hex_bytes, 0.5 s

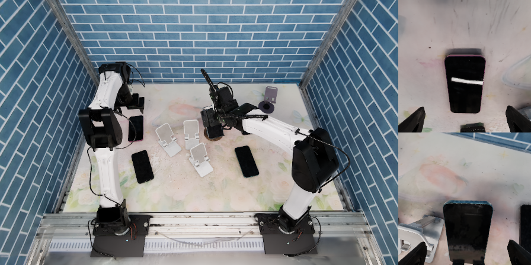R 68 696 544, -22 74 64, 94 -1 34, 92. L -312 760 603, -1 100 1, 99 0 14, 93. Camera 854, 0 84 54, 100 0 0

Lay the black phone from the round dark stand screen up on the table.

8077EE9367E27F3815000800800800800800800011
